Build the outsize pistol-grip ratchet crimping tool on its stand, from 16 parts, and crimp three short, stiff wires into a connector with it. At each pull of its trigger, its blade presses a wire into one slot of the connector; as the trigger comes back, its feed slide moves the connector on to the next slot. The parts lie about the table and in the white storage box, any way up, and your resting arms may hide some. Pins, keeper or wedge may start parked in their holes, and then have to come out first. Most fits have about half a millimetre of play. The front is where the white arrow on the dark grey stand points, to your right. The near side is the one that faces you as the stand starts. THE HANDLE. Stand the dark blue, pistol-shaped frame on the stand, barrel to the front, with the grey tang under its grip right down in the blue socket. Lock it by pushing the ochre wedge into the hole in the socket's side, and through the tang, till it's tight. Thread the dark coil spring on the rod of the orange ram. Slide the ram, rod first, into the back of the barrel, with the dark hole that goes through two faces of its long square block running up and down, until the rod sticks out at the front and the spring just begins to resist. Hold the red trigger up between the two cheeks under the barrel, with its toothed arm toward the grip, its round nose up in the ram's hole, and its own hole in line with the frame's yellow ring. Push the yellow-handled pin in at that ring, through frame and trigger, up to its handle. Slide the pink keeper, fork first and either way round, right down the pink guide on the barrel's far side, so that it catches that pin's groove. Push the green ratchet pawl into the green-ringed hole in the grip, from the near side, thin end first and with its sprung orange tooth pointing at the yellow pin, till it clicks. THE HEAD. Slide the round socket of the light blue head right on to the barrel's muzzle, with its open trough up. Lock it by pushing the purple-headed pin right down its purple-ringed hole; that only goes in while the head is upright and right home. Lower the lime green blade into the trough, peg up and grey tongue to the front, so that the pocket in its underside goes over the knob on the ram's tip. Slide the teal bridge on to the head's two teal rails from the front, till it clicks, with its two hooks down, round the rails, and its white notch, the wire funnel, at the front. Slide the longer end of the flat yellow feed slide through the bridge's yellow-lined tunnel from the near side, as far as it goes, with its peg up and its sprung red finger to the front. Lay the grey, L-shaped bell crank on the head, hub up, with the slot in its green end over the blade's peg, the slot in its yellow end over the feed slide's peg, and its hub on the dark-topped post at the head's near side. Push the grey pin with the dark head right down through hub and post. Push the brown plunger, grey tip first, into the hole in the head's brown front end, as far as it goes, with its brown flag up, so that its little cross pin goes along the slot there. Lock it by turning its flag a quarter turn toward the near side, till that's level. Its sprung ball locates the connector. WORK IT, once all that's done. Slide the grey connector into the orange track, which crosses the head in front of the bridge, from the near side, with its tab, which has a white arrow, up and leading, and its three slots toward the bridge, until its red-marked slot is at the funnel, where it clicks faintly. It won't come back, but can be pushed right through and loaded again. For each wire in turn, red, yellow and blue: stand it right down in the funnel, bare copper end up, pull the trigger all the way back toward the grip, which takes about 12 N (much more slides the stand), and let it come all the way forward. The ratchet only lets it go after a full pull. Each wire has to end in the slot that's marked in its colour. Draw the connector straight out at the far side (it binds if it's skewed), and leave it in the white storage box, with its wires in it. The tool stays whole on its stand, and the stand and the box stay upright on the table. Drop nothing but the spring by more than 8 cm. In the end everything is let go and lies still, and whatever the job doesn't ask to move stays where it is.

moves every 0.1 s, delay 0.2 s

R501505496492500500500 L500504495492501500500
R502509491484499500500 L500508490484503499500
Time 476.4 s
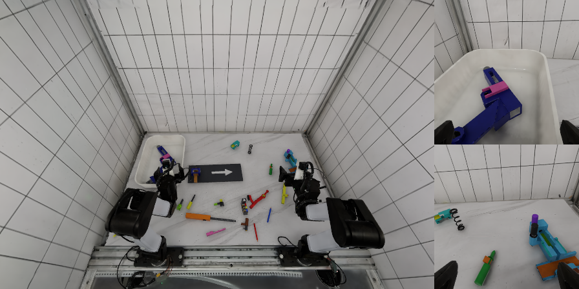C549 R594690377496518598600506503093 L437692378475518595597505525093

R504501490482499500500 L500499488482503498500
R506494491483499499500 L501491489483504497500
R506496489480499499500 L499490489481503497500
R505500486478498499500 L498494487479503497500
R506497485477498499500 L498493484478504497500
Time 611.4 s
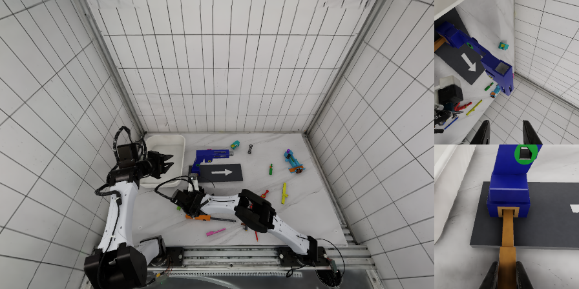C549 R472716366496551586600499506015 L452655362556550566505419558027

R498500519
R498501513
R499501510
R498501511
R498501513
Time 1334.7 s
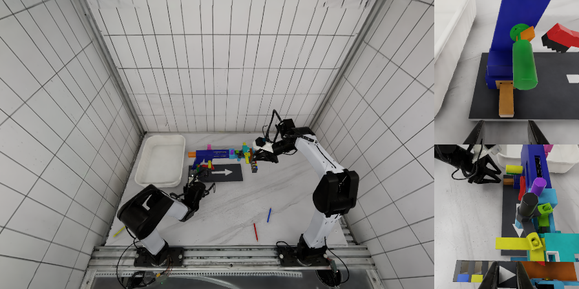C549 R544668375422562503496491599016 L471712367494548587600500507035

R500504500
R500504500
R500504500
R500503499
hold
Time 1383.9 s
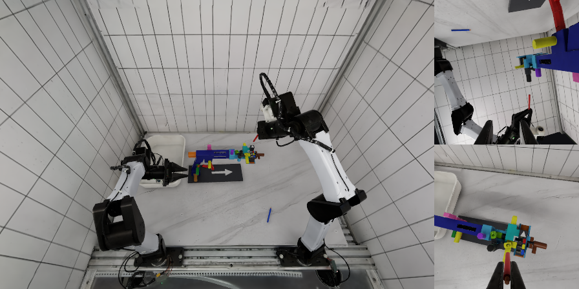C549 R546629383477575562597513520006 L468666352592533520486482597021

R497540519491512493495
R490541510491508494495
R485540505492506495495
R481539505492504495495
R483531507494503497495
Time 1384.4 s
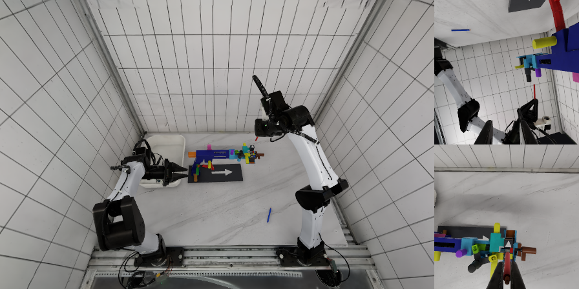C549 R546639388490581558599508507006 L468666352592533520486482597021

R488528507496503497495
R492528506497502497495
R493527504497501497495
R493518502
R493507501
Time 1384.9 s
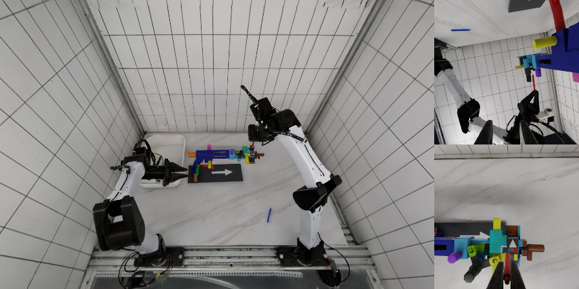C549 R543650389495586551600504503006 L468666352592533520486482597021

R494504500
R493506500502499500495
R493507501
R494507501
R494506500
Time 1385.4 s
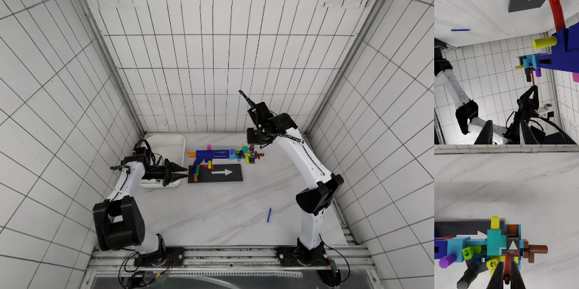C549 R543652389495585552600505503006 L468666352592533520486482597021

R495504499
R495503499
R496503498
R496502499
R498502499
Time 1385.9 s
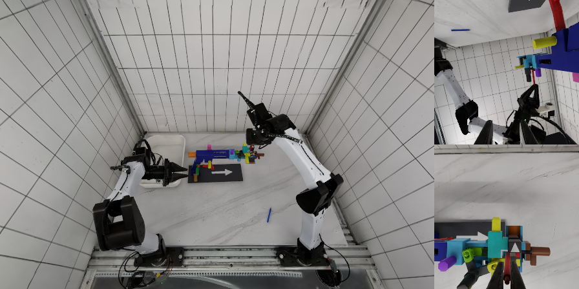C549 R542653389494585553600504504006 L468666352592533520486482597021

hold
hold
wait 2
R500504499
R499506499
R499505499
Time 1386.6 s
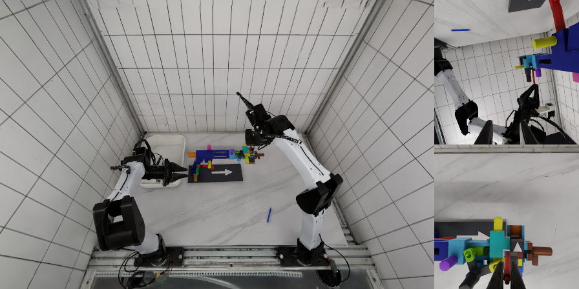C549 R542654389495585553600504504006 L468666352592533520486482597021

hold
R499497501
R500497500
R500498500
R500498500
